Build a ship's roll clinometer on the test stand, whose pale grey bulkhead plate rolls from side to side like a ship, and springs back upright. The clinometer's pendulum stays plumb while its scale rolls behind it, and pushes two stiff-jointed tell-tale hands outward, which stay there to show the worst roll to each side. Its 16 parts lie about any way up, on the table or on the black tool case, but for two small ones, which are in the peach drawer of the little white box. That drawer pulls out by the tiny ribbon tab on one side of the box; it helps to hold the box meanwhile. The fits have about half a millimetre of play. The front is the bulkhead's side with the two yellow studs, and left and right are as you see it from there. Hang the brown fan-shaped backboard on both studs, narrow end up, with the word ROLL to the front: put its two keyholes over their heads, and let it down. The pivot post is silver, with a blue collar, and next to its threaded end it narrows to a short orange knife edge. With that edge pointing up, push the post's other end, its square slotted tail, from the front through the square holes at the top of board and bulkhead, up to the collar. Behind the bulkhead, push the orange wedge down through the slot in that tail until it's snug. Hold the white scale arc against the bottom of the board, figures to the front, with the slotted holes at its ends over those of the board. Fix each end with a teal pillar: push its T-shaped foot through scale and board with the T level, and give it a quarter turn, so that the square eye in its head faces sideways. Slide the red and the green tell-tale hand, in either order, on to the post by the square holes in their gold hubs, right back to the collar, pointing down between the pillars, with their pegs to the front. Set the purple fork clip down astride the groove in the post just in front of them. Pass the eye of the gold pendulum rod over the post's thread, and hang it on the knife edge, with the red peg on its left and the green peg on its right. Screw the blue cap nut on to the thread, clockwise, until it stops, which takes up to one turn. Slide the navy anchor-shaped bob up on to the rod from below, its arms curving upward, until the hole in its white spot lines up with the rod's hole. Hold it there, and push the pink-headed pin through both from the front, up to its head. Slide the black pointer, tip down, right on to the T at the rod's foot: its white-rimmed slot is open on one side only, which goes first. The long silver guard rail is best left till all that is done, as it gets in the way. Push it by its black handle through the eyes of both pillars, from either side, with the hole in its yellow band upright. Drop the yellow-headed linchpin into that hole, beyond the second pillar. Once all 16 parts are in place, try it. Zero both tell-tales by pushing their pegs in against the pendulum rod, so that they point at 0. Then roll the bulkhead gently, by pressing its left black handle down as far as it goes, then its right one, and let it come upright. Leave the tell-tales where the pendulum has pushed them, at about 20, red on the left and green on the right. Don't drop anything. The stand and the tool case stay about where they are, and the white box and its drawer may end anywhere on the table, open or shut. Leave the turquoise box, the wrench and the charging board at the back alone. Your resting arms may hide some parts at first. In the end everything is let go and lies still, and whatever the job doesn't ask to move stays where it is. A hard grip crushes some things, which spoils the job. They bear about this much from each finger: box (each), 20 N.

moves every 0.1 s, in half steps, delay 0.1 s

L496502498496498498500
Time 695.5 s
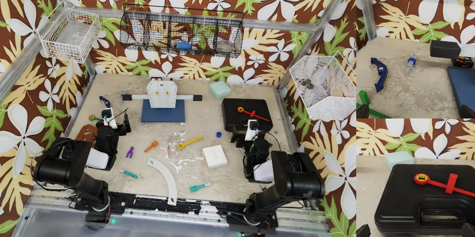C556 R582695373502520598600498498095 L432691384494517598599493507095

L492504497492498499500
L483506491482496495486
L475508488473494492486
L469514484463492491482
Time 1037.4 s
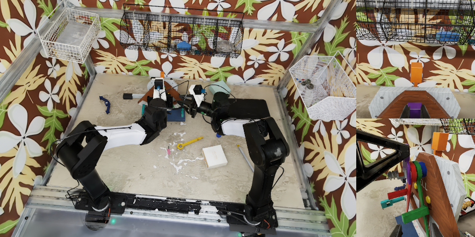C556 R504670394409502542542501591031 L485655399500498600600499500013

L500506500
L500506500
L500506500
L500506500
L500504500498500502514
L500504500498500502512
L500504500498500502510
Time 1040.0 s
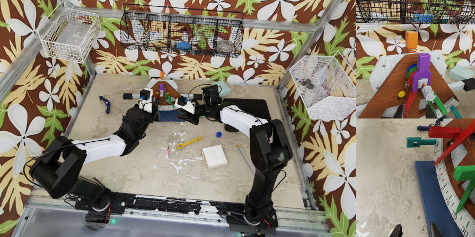C556 R504687383421558520512483598031 L479664390539505592592495461026

R520530450500474450500 L497514484499568484500
R520536452498474448500 L493520483497570484500
R522542452498474446500 L490530481495570486500
R524544452495474444500 L490536479493572489500
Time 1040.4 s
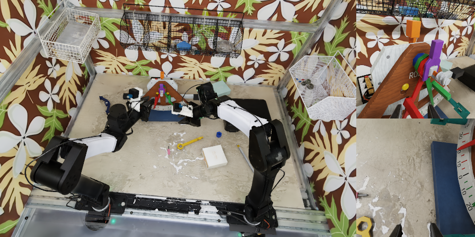C556 R506692377436576513496480598031 L472669392561505579579488440029

R526542452495474444500 L490532475493570489500
R529538456496474446500 L490524475497570490500
R531536455496476446500 L498502476503558490500
R531536455496476446500 L502486480507546491500
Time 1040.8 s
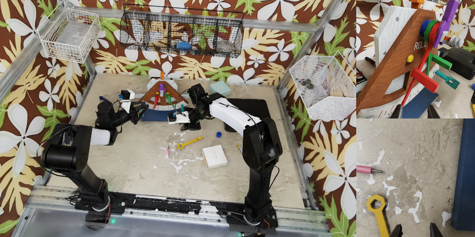C556 R509698372457590506480485597030 L467679391580508559559479422029

R529532458498476448500 L510480479507532493500
R527526462498478452500 L509480487508520495500
R524518470497482462500 L505482494506510496500
R522512476497486468500 L502486500504506498500
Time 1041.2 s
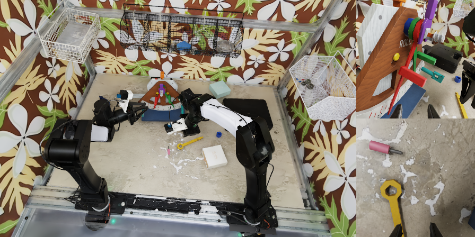C556 R511704367478598503467490594030 L468677388587505549549480415029

R520508480498488474500 L500488502
R516506479496488476500 L498490504
R512506479496488476500 L498492504
R509504481496490480500 L498496504
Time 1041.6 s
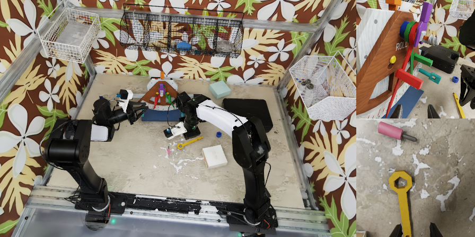C556 R513706365490599502463494593030 L468676388588504548547480414029

R508504479497490482500
R510502479495490482500
R509500483495492486500
R505498486495494490500
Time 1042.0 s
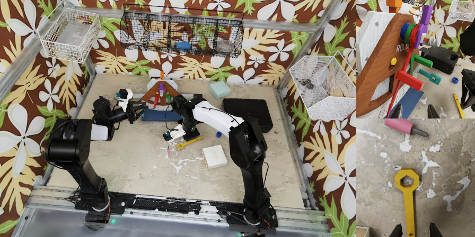C556 R514707364498600502459497591030 L468676389588504547547480414029

R503494488496494494500
R501492488496496496500
R501492488494496496500
R499492488494496496500
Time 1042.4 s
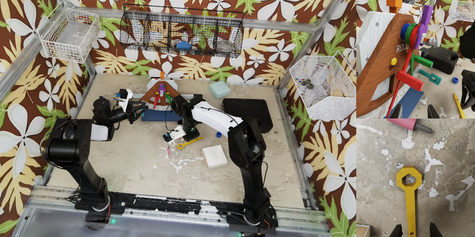C556 R515707364499600502459498591030 L468676389588504547547480414029

R499494488496496498500
R499500490
R501502492
R502502496
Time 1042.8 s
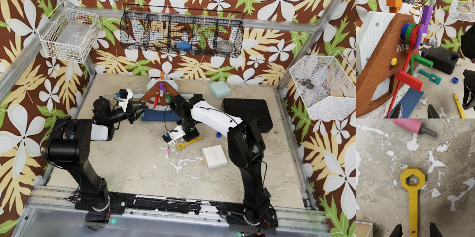C556 R515707363500600501457499590030 L468676389588504547547480414029

hold
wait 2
R502512498
R502522498
R500536498
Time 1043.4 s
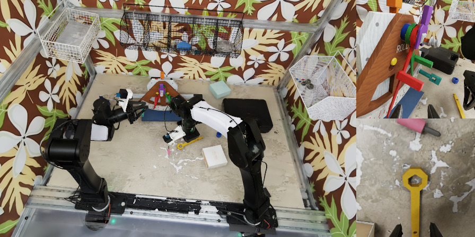C556 R515708362501600500457501590030 L468676389588504547547480414029

R496538504
R495540506
R493528509
R493526509
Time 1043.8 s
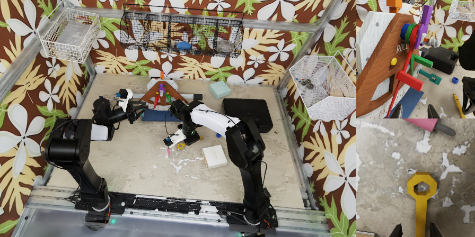C556 R516713361501600499457501590030 L468676389588504547547480414029

R493524509
R495526506
R496528504
R496522506
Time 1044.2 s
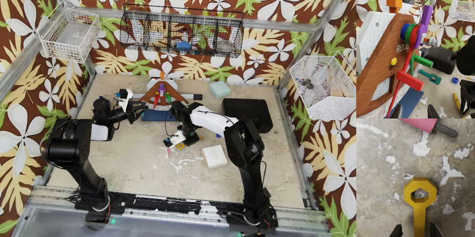C556 R516716361501600500457500590030 L468676389588504547547480414029

R496522506
R496522506
R496520504
R496514504
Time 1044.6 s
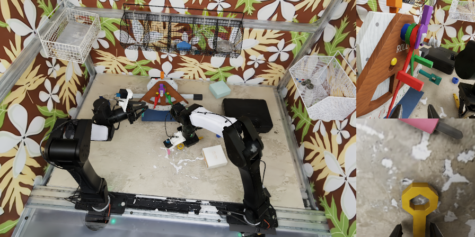C556 R515718361501600500457500590030 L468676389588504547547480414029

R496510504
R498508504
R498508504
R498508502
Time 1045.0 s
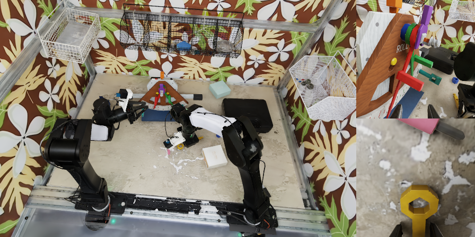C556 R515718362500600500457500590030 L468676389588504547547480414029

R498506502
R500506500
hold
hold
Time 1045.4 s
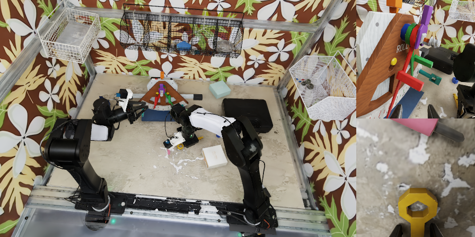C556 R515719362500600500457500590030 L468676389588504547547480414029

hold
hold
R500500500500500498469
R500500500500500498469
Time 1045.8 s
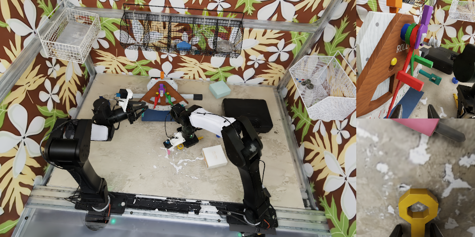C556 R515719361500600500457500590011 L468676389588504547547480414029

R500500502500500500489
R500500502500500500489
R500500502500500500489
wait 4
R500490500
R500480502
R498462504502504502490
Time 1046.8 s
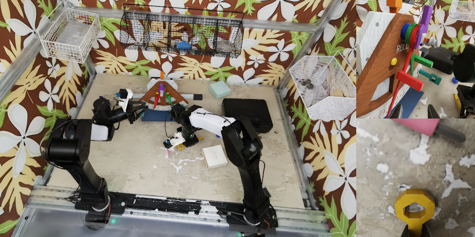C556 R515719361500600500457500590012 L468676389588504547547480414029

R496444506504508506490
R489438513511518517490
R481432516518526527490
R474426520525534536490
